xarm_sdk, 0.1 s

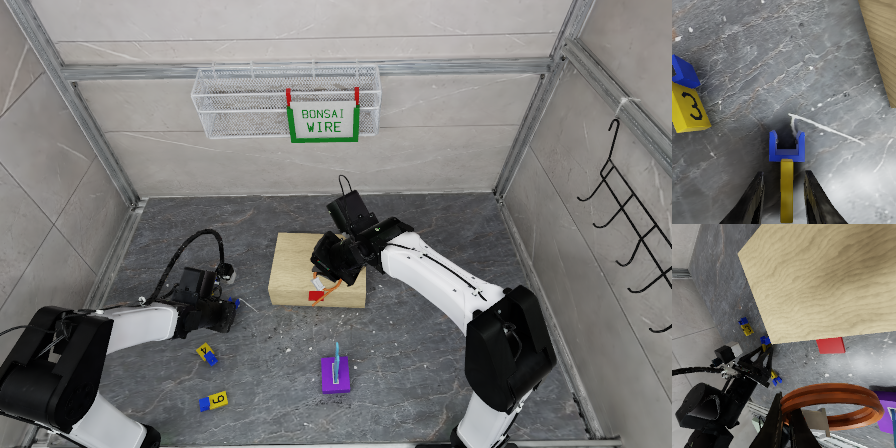R 343 -20 193, 28 54 -79, -34 -71 -61, 7. L 332 214 22, 48 -14 -86, -29 -96 0, 32. Camera -129 -58 885, 65 0 -76, -1 -100 -1
right.set_servo_cartesian([342.5, -20.1, 192.6, -142.3, -0.6, -26.2])
right.set_gripper_position(65)
left.set_servo_cartesian([331.8, 214.3, 22.0, -179.8, -30.4, -17.0])
left.set_gripper_position(285)

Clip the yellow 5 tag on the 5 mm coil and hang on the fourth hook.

right.set_servo_cartesian([342.4, -20.0, 192.7, -142.4, -0.5, -26.2])
right.set_gripper_position(0)
left.set_servo_cartesian([331.6, 214.2, 22.0, -179.8, -30.4, -17.0])
left.set_gripper_position(0)
